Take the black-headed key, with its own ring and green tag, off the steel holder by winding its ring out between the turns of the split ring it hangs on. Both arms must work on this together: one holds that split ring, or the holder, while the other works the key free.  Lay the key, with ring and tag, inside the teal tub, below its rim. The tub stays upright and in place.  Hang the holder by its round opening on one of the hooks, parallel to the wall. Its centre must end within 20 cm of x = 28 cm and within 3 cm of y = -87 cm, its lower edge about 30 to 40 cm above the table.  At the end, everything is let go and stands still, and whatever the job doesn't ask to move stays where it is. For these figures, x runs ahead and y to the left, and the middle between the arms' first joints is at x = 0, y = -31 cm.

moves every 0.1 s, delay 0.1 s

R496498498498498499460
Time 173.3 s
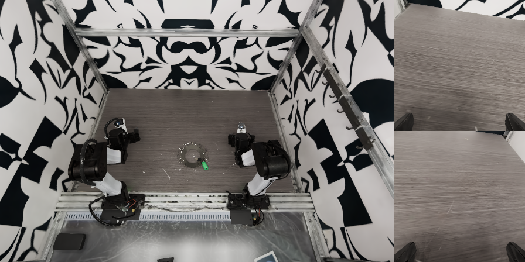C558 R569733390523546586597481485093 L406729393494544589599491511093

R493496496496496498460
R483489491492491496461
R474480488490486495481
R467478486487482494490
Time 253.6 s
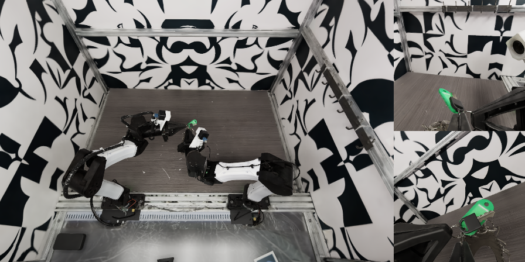C558 R493678361483501599584552514002 L489676365599495515515498401001

R501512501498502494499 L499496500
R501511501498502494499 L499496500
R501512501498502494499 L499496500
R501512501498502494499 L499496500
R502509501500502487499 L499496500500499506500
R503506502501502480499 L500496500499499513500
R503504502502502474499 L500495500497500520500
R503501503503503471499 L501496501497500524500
R502499502504503469499 L501497500497500526500
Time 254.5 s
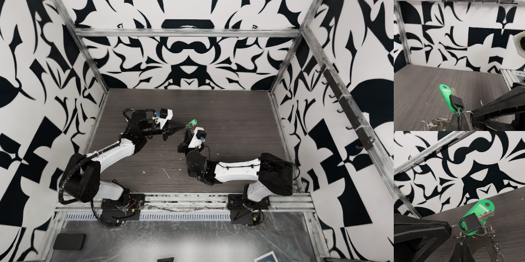C558 R493678361483501599590541515002 L489675365599506515515496401001

R501498501504502468499 L500500499497499527500
R501499501504502468499 L498502498498498524500
R501500501504502469499 L497504498499499520500
R501501501503501469499 L497506498499500517500
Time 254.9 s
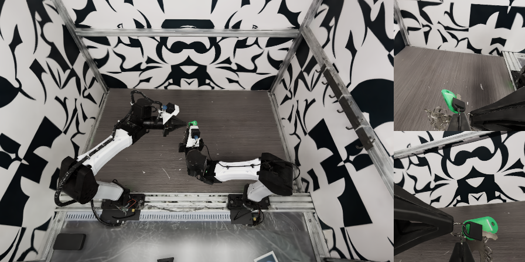C558 R494677362484500599598516516002 L490673366595528515516497401001

R501500500504501469499 L498505498498500516500
R501499500504501469499 L499505498498500516500
R501497500504501470499 L499504498498500516500
R501497500504501471499 L499504498498500515500
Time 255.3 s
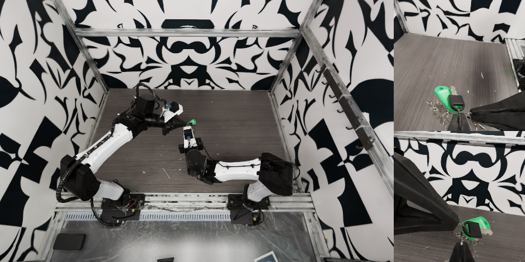C558 R494677362485500599598488515002 L490673366590540514516498401001

R500496500505501472499 L498504498498500515500
R500496500503500479499 L498504498498500512500
R500496500502500487499 L497504497499500509500
R500496500501500494499 L497504497500500506500
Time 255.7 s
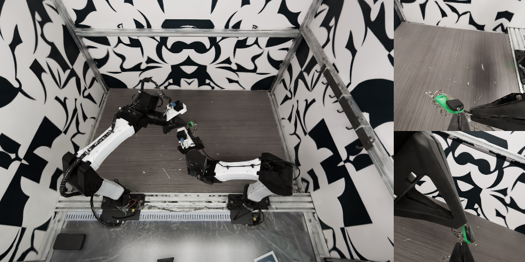C558 R494677362485500599592464514002 L490673366586550513516498401001

R500496500501500497499 L497504498500500505500
R500496500 L498502498500500504500
R500496500 L499502498499500503500
R500496500 L499502498499500503500
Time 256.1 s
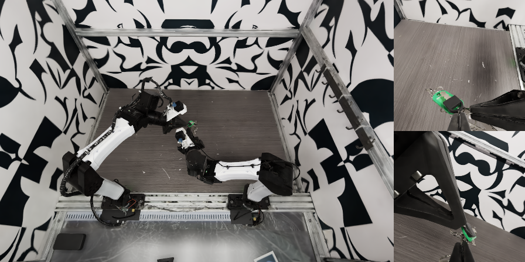C558 R494677362485500599590459514002 L490674366585551513516498401001

R500495500 L499502498499500503500
R500496500 L499501498499500503500
R500496500 L499501498499500503500
R500495500 L499501498499500503500
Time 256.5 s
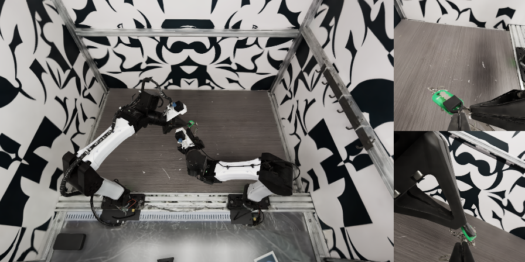C558 R494677362485500599590459514002 L490674366585551513516499401001

R500496500 L499502498499500503500
R500496500 L499502498499500503500
R499495500502500493499 L499501498499500507500
R499494500503500485499 L499501498498500510500
R499494500505500478499 L499502498497500513500
R498494500505500475499 L499502498498501514500
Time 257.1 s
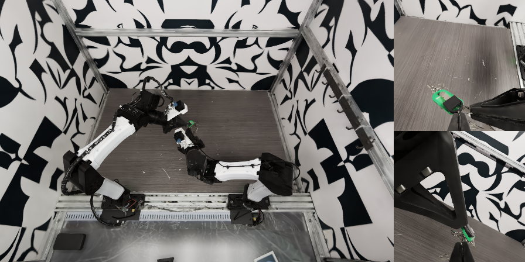C558 R494677362485500599586451513002 L490674366583555513517498401001

R497494500506500473499 L498503497498501515500
R497494500506499472499 L498504496497501516500
R496495500506499471499 L497505496497500516500
R496496499505499471499 L496507495497500516500
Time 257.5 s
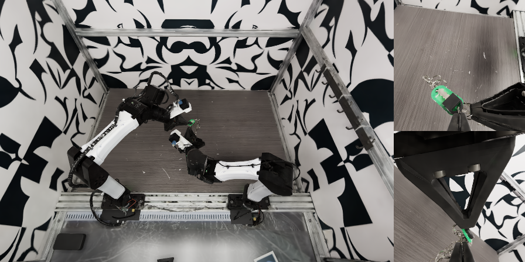C558 R495676363486499599571430509002 L491673367576563512517499401001

R495496499505498471499 L495507495497500516500
R494496499506498471499 L495507495496501517500
R494496499504498479499 L495507495497501514500
R494496498503498488499 L495507494497501510500
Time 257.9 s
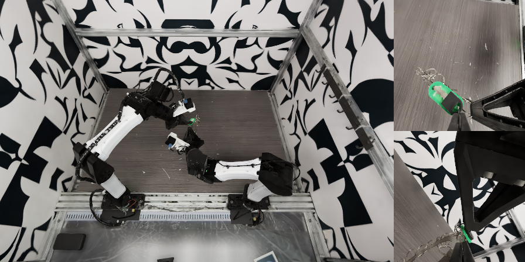C558 R495676363486499599548413506002 L492672367569572511517499401001

R493496498502497494499 L494508494498501507500
R493496498501497498499 L494507494498501506500
R493496498501497500499 L495507494498501506500
R493496498501497501499 L495507494498500506500
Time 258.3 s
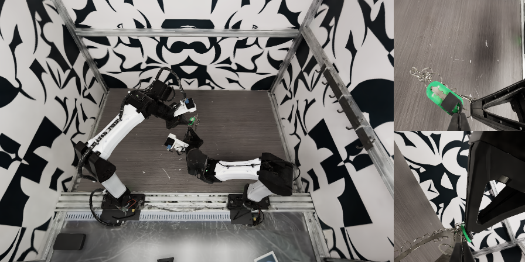C558 R495676363486499599540409504002 L492673367567574511517499401001

R493496498501497501499 L495507494498500506500
R493496498501497501499 L495507494498500506500
R493496498501497502499 L495507494498501505500
R493496498501497502499 L495506494497500505500
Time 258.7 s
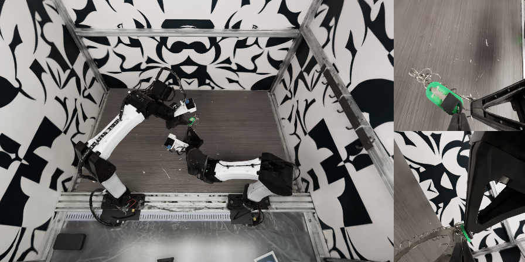C558 R495676363486499599539408504002 L492673367567574511517500401001

R493496498501497502499 L495506494497501505500
R493496498501497502499 L495506494497501505500
R494496498500497502499 L496506495498501505500
R495496498500498502499 L497506495498501504500
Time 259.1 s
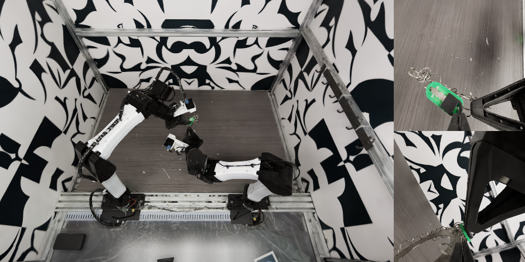C558 R494676363485499599539408504002 L491673367565575511517500401001

R497496499 L499505496498501503500
R498496499 L500505496
R498496500 L500504497
R498496500 L500504497
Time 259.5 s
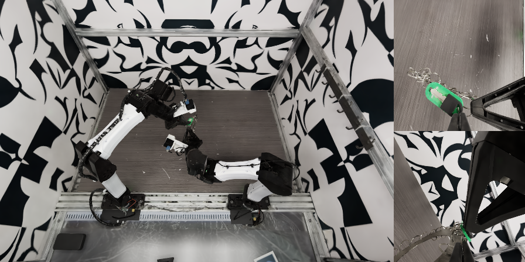C558 R493676363484499599539408505002 L490673366563577511517500401001

R498495500 L500503497
R499495500 L501503497
R499495500 L501503498
R499495500 L501503498
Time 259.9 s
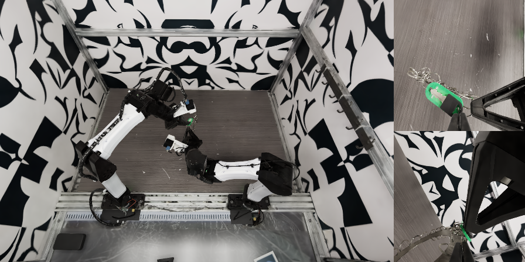C558 R493676363484499599539408506002 L490673366563577511517500401001

R499495500 L501502498
R499495500 L501502497
R500496500 L501502497
R500496500 L501502498
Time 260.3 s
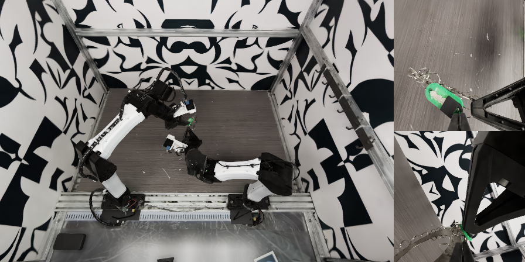C558 R493676363484499599539408506002 L490674367563577511517500401001

R500496500 L501502498
R500496500 L501502497
R500497500 L501502497
R500497500 L501502498
R500497500 L501502498
R500496502 L501502498
R499496503 L501502498
R498497503 L501502498498500500514
R498497503 L500502498498500500513
R497498503 L499500498499500500509
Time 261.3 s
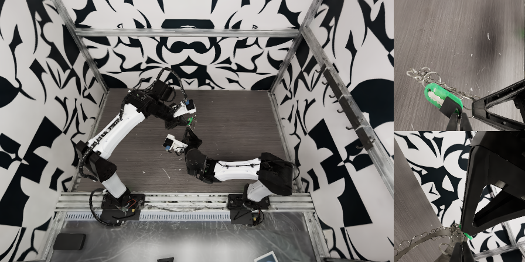C558 R493675363485499599540409505002 L490674367562578511517501402008

R495503502 L501496496
R496507500 L501493495
R497517499499497495499 L501488496501502496500
R497523499497497500499 L501484497502502495500
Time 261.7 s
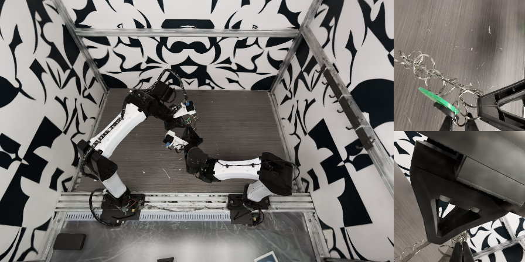C558 R494670363487495599548412502002 L488677367559580510519498402013

R497525499495497506499 L502482498502502494500
R496528499493497511499 L502482498504502488500
R496530499492497513499 L503481498506502481500
R496530499492497515499 L504480497508502475500
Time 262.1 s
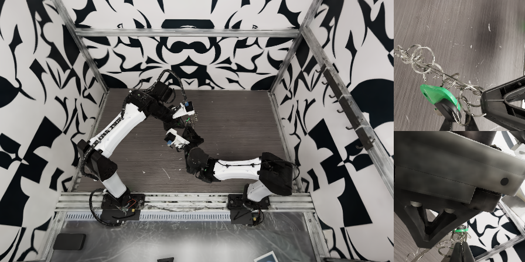C558 R494669363487494599562422503002 L487679366558581508520496402013

R496530500492498515499 L507469499511503470500
R495531500491498515499 L512461501514503466500
R495530500491498515499 L514459503514503465500
R495529500491498516499 L514461502514504465500
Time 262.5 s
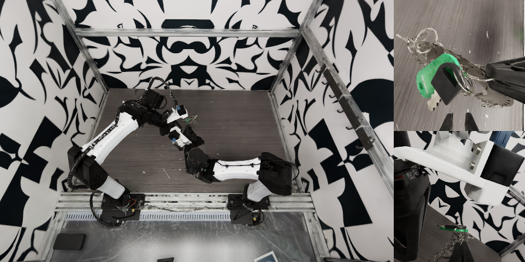C558 R494670363487494599581441507002 L484683365570570511521494403013

R495528500492498516499 L514459503514504465500
R494527500492498516499 L513458502515504466500
R494527501492498515499 L512456501515505466500
R494526501491498516499 L511454500516505466500
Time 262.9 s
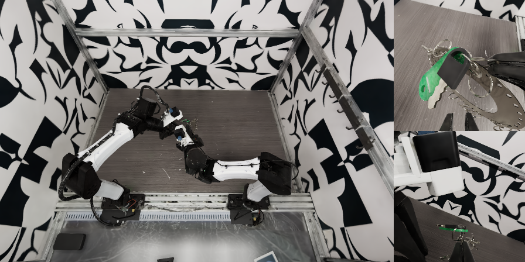C558 R493671362488495599593466510002 L485686366584553515523492403013

R494525501491498516499 L510454500516505466500
R494526500491498516499 L509453499517505466500
R495527500491498515499 L508451498518505467500
R495527500491498515499 L506449497519505467500
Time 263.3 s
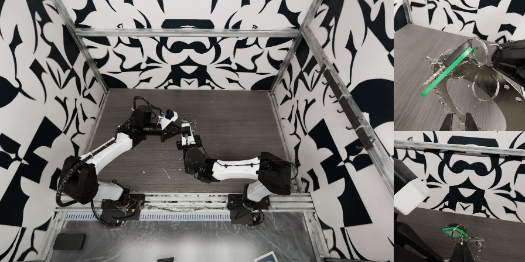C558 R493670362488496599599494512002 L486687367593532518523488403013

R495527500491498514499 L505448496520505467500
R495526500492498515499 L503451495520505468500
R495526500492498514499 L502455494519505469500
R496526500493498507499 L501454492519505476500
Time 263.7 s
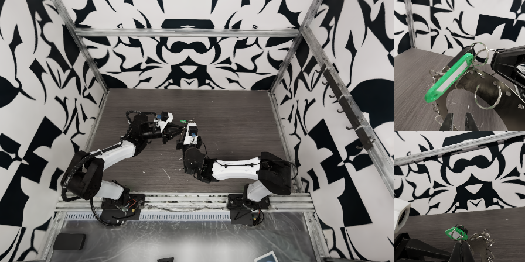C558 R492671362488497599597522513002 L487687368597508521522487403013

R496526500494498499499 L500451491518505482500
R496526500495498492499 L499451489518504487500
R496526500496498489499 L499460489515504491500
R496525500496498487499 L499468490513504493500
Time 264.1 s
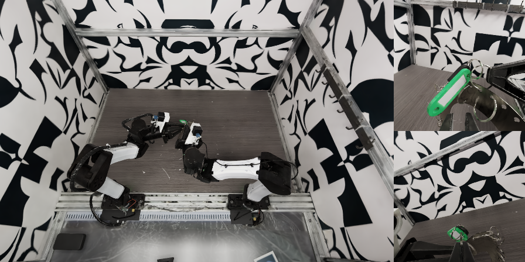C558 R492671362488497599593535512002 L487682368598494521520490403013

R496525500496498487499 L499472490511504495500
R497524500496499487499 L499475492510503496500
R497521500497499489499 L499479494508502497500
R498517500498499491499 L499484497506501497500
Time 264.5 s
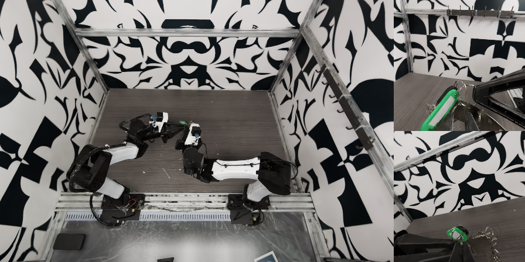C558 R492674362488500599594531512002 L487678366598490517517495402013

R499512500499499494499 L500490500504500498500
R501507499499499496499 L500496502
R501505500 L500499503
R502502500 L500501503
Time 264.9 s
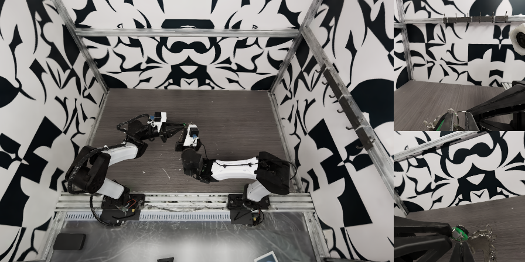C558 R491677362486502599596526513002 L487675365598486516516500401013

L500502502
R502499500 L500503502
R502497500 L500503502
R501497500 L500503502
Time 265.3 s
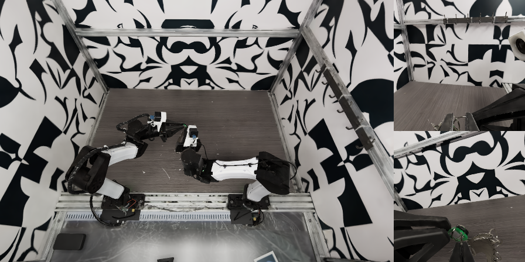C558 R491678362486503599596524513002 L487674365598486516516500401013

R501497500 L500503502
R501497500 L501503502
R501497500 L501503501
R501497500 L501503501
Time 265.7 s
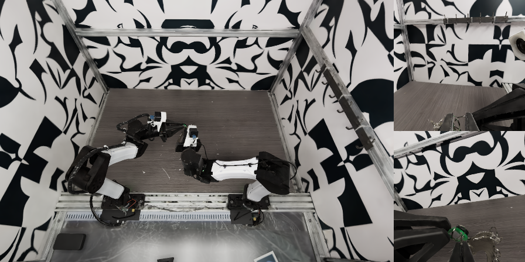C558 R491678362486503599596524513002 L487674365598486516516500401013

R501497500 L500502501
R501497500 L500502501
R501497500
R501497500
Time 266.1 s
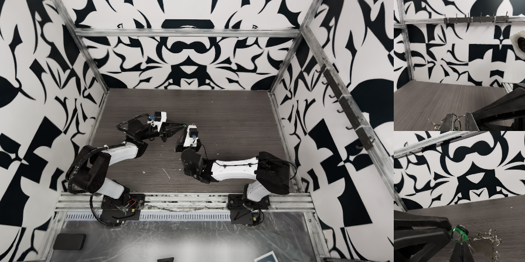C558 R491678362486503599596524513002 L487675365598486516516500401013

R500497500
R501497500
R500498500
R500498500
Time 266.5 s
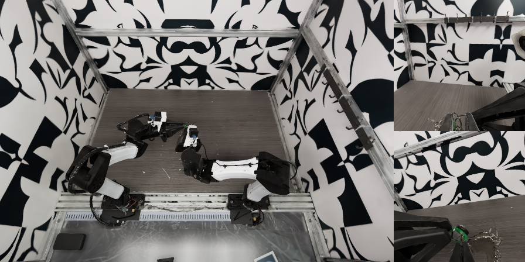C558 R491678362486503599596524513002 L487675365598487516516500401013

hold
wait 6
R500500500499500506499 L500502500
R500500500498500512499 L500503501
R499500500497500517499 L500505501
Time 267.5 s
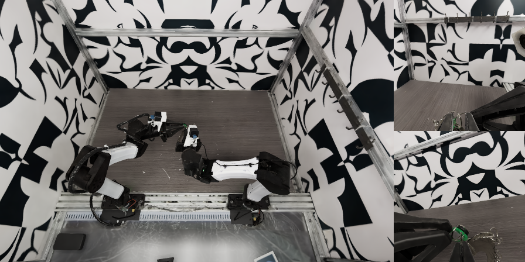C558 R491677362486503599596527513002 L487675366598487516516499401013

R499500500497500520499 L501505501
R499500500496500521499 L500503500
R499500500496500522499 L500500499
R499500500497500516499 L500498500
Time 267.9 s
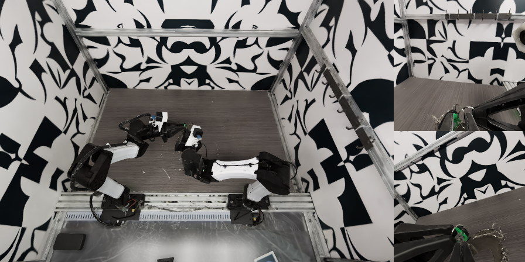C558 R491677362486503599589543512002 L487677366598488517516497401013

R499500500498500510499 L499498501
R499500500499500505499 L499498501502500499495
L499497500502500499495
L499495500
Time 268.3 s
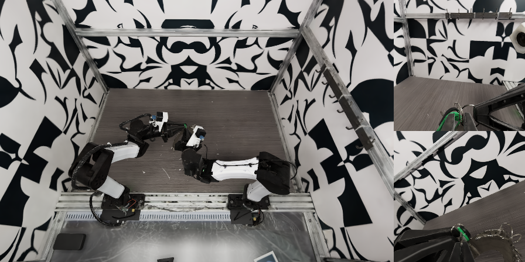C558 R491678362486503599584553511002 L488678367598488517516497401008

L499495500
L499495499
L499495499
L499496499
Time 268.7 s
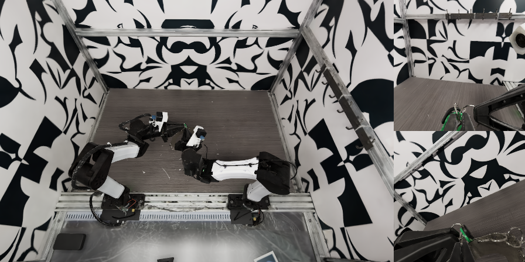C558 R491678362486503599584554511002 L487678367598488517517498401007

L499497500
L500498500
hold
hold
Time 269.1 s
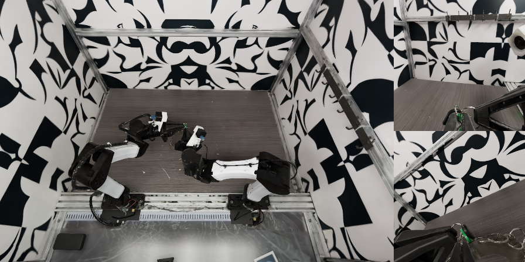C558 R491678362486503599584554511002 L487677367598487517517499401007

hold
hold
hold
hold
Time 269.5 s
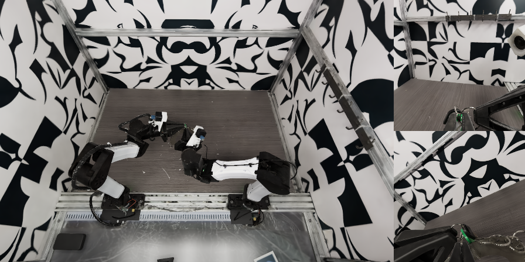C558 R491677362486503599584554510002 L487677367598487517517499401007

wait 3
L501500500
L501499500
hold
L501499500
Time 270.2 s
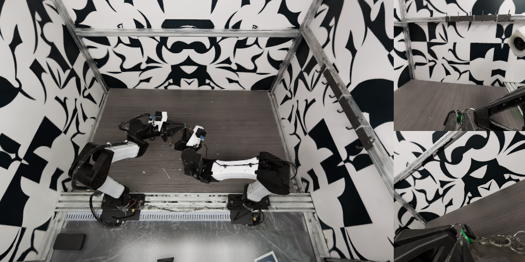C558 R491677362486503599584554511002 L487676367598486516517500401007

L501500500499500501493
L501501500499500501493
hold
hold
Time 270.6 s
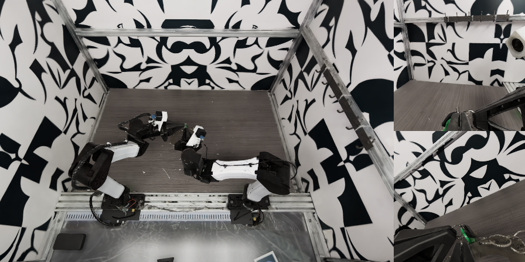C558 R491677362486503599584554510002 L487676367598487515516500401002

hold
hold
hold
hold
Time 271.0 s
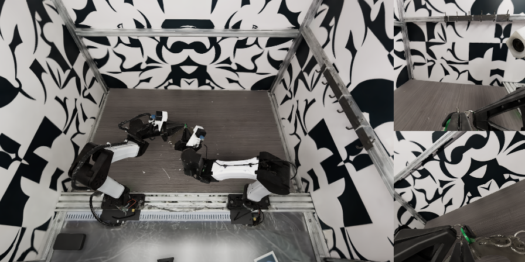C558 R491678362486503599584553510002 L488676367598487515515499401002

hold
hold
hold
R501500500501500492499 L499501501500499502499
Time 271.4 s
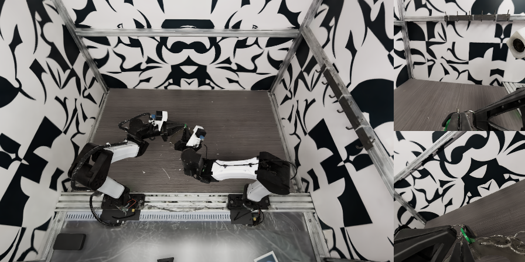C558 R491678362486503599584553510002 L488676367598487516516499401002

R502500501503500485499 L499500501500499504499
R503500501504500477499 L500501501499500505499
R504500501505500473499 L500501501499500506499
R505501501505500471499 L501502500498501507499
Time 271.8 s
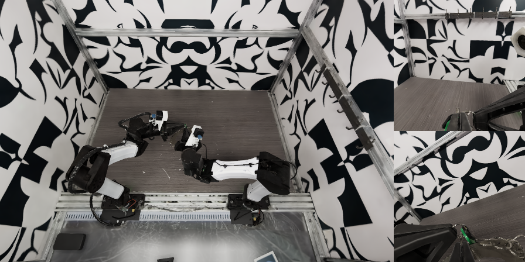C558 R491677362485503599590543512002 L487676367598490517517499401002

R506501502505501470499 L500502500498500507499
R506502502506501470499 L500503501498501510499
R507502502506501470499 L500503501498501512499
R506502502506501470499 L500504501497501514499
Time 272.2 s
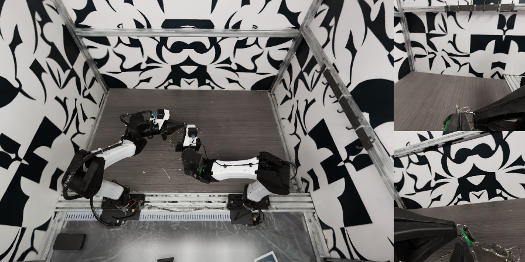C558 R491676362485502599597518514002 L488675367599498517517500401002

R506504501505501469499 L500507500496500515499
R506506501505501468499 L500509500495500516499
R506506501505501468499 L500510500495500517499
R506506502505501468499 L499510500495500517499
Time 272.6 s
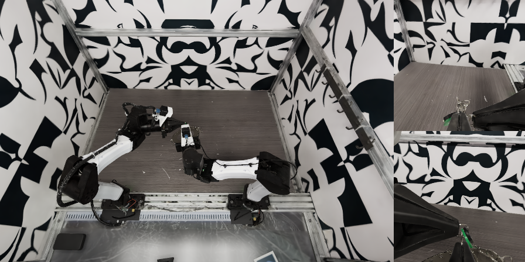C558 R491675363486500599599491514002 L488673367598511516516500401002

R506505502505501468499 L498511500495499517499
R506505502505501468499 L498511499495499517499
R506506501506501468499 L498512500495499517499
R506506501504501476499 L498512500496499512499
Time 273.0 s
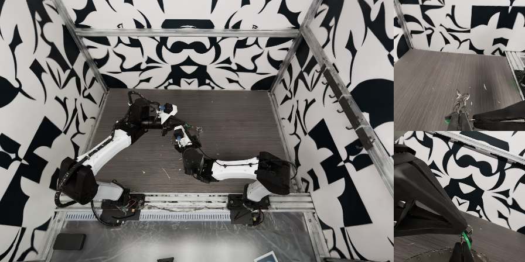C558 R491675363485500599592464514002 L488673367595526516516501401002

R506506501503501484499 L498514500496500508499
R506506501501501491499 L498513501497500504499
R506505502501501495499 L499511501497500503499
R506504502 L500510501497500502499
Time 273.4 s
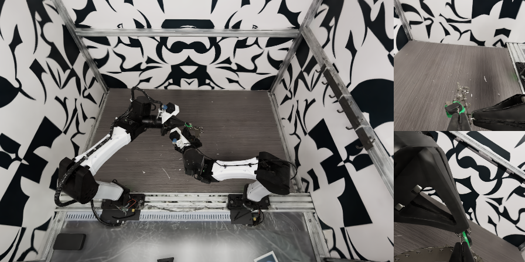C558 R491675362484500599585449514002 L488673367593533516517501401002

R506503502 L500509502497500501499
R506501502 L500508502
R505499502 L500505502
R505497501500502502499 L500503501
